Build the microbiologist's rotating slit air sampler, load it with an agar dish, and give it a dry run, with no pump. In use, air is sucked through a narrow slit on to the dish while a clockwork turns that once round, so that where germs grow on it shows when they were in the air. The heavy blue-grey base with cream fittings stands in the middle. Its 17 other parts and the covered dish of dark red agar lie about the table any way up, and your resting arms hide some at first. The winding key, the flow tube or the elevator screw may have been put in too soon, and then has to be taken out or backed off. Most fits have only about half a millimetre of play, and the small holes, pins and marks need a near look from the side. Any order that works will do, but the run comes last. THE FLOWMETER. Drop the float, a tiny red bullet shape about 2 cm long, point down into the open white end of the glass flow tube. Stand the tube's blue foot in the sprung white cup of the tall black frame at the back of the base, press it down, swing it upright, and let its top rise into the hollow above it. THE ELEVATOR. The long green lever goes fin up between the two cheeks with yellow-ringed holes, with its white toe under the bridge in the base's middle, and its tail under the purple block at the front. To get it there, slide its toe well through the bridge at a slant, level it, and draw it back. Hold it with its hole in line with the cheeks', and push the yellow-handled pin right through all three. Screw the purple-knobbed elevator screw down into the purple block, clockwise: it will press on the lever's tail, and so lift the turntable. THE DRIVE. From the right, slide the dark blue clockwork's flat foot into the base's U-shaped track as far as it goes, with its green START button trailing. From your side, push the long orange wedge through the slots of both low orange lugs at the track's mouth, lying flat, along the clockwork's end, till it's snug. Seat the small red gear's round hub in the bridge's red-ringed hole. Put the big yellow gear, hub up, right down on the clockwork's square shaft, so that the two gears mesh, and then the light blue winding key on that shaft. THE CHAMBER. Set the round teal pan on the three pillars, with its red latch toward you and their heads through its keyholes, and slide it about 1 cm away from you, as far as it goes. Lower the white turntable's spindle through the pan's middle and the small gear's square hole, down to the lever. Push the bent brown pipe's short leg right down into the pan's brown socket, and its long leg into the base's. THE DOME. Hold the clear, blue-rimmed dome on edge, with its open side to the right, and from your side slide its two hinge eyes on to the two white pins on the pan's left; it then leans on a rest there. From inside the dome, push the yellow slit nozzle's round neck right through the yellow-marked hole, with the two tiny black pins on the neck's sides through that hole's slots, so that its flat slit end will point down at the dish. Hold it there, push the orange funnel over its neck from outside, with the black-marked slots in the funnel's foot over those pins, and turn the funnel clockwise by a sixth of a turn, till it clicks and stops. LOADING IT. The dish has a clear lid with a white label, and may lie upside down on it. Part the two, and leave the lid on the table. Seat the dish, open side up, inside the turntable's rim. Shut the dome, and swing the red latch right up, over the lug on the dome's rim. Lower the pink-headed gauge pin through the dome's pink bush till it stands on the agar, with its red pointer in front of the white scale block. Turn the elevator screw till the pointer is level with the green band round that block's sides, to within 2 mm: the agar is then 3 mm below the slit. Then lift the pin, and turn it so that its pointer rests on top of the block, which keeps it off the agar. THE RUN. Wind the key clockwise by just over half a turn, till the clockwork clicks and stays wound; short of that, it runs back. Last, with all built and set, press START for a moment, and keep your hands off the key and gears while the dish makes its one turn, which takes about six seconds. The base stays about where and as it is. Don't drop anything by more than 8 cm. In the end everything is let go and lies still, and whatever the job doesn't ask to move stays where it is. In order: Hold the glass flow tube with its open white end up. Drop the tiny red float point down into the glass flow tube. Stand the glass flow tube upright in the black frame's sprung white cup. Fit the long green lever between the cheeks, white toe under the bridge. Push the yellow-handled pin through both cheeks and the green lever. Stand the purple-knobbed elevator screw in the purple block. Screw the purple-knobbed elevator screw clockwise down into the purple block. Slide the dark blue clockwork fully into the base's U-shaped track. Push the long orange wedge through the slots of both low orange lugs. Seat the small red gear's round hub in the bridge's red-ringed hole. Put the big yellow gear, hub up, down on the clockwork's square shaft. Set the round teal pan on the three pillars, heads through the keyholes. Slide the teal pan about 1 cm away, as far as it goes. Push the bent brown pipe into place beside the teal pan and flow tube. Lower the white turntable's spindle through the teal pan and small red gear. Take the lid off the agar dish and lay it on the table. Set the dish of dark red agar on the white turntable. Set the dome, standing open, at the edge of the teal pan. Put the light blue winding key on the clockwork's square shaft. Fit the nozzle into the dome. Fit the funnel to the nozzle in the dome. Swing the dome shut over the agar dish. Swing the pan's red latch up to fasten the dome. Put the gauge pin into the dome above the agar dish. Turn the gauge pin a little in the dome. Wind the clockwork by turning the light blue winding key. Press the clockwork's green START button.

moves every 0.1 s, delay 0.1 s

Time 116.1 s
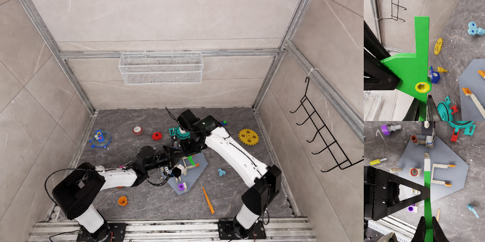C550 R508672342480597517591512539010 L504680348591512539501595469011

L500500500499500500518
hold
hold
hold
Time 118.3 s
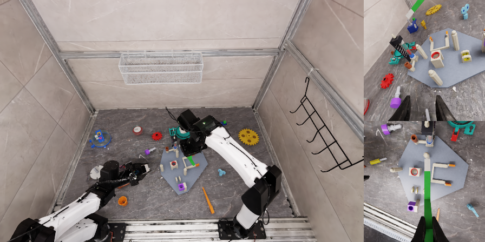C550 R508671342480597517591512539010 L457697335573541555540540418031

L445544485466482492500
L444535504475477491500
L474532499482487494500
L502529490486499495500
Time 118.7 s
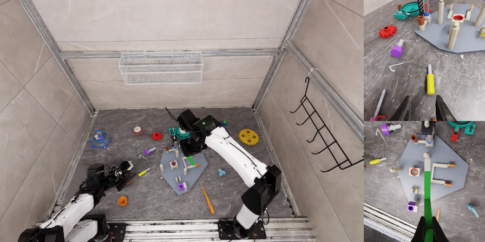C550 R508671342480597516591512539010 L437710335560555558564510424031

L515517488493506496500
L511510491497505497500
L506503494500503498500
L505501494501503498500
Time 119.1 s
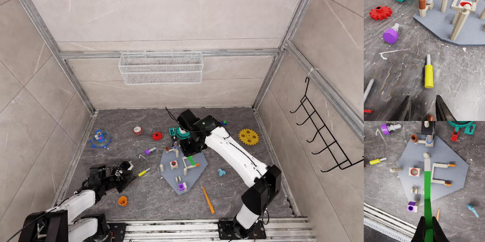C550 R508671342480597517591512539010 L437715334561560552565501424031

L505502494500503498500
L505502494500503498500
L504502494500502498500
L504502495
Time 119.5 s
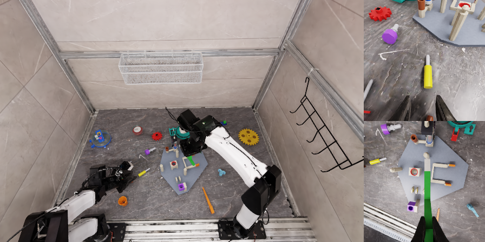C550 R508671342480597517591512539010 L438715333562559552564500423031

L503501497
L501499500
hold
hold
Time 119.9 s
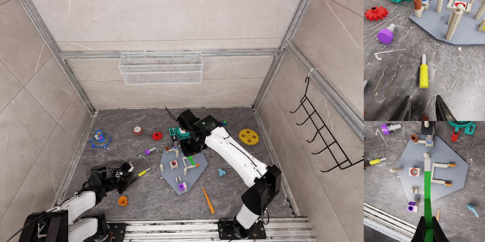C550 R508671342480597517591512539010 L439716332563558551563499423031

hold
hold
L502502502
L505504504
L509508507
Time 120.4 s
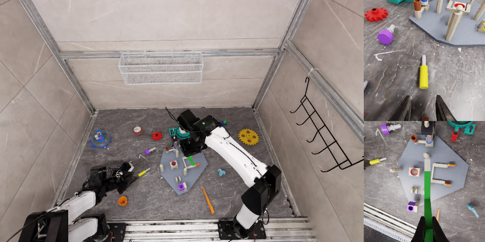C550 R508671342480597517591512539010 L439715333564558551563500422031

L509511509
L505509509500496502500
L502506511502495502500
L501504512502495502500
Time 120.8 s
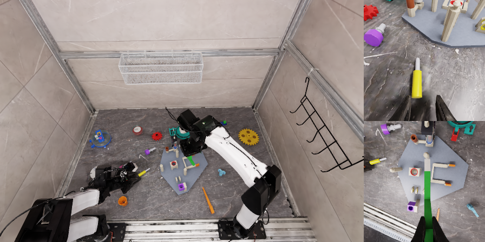C550 R508671342480597517591512539010 L443718333566558549561498421031

L501506512501496502500
L501507511501496502500
L501505511501496502500
L501504511502496502500
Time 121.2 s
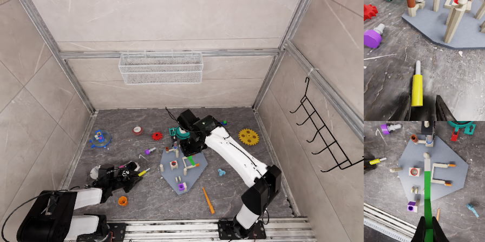C550 R508671342480597517591512539010 L445720335565558549561498421031

L500503511502496501500
L499503509501496501500
L497501508501497502500
L497500506501497502500
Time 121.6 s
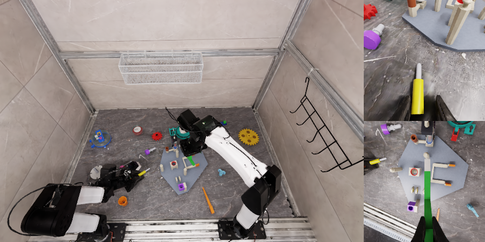C550 R508671342480597517591512539010 L446721336565558550562498422031

L497501505501497502500
L497501505501497502500
L497501505501497502500
L497501504
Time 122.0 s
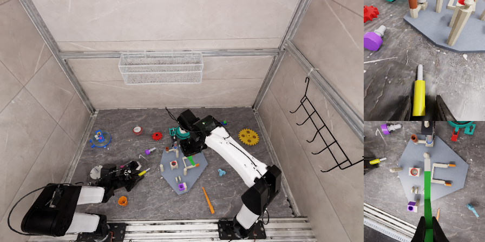C550 R508671342480597517591512539010 L446721337564557551563499422031

L498502502
L499501501
hold
hold
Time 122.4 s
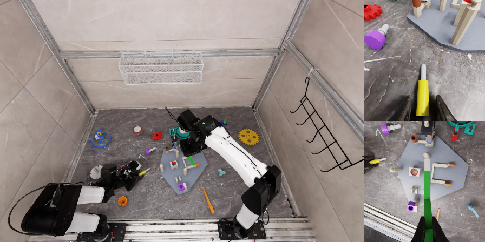C550 R508671342480597517591512539010 L445721338562558552564500423031

hold
L500500500500501500475
L500500500500501500475
L500500500500501500488
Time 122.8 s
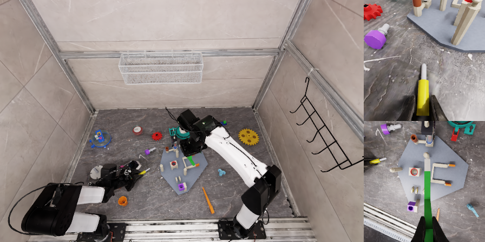C550 R508671342480597517591512539010 L445721338562558552564500423016

L501500500500501500494
L501500500499501500494
L501500500499501500494
hold
hold
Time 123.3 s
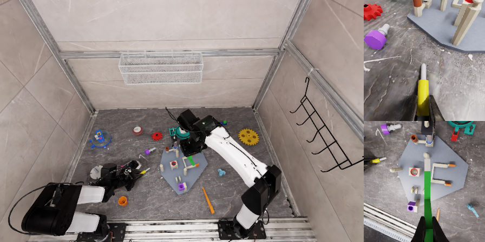C550 R508671342480597517591512539010 L445721338562558552564500423013

hold
hold
R495508496502506499490 L500500497
R489517492503513498490 L500500496498500500490
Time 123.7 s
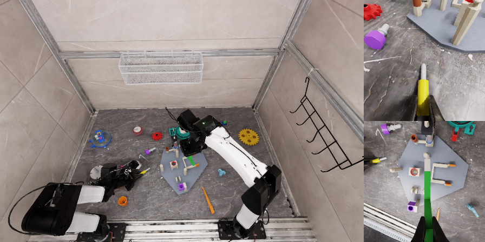C550 R508672342481597517591512539010 L446721338562559552564500423013

R483530477501512495490 L500499495
R482536465499510494490 L500497495497500500490
R486531468500508495490 L499496496
R490525475501508497490 L499494497
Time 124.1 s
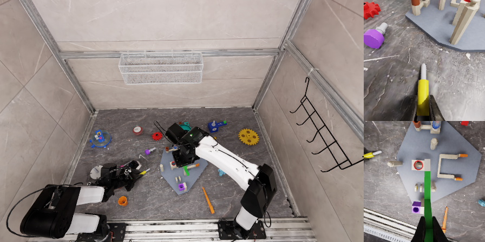C550 R501682333489598515593505536010 L446721337562560550564499423013

R494519483502508498490 L500491497499500499490
R496518486502507498490 L502489498
R498515488501505499490 L503487496499501498490
R499514491501504499490 L503487495498502497490
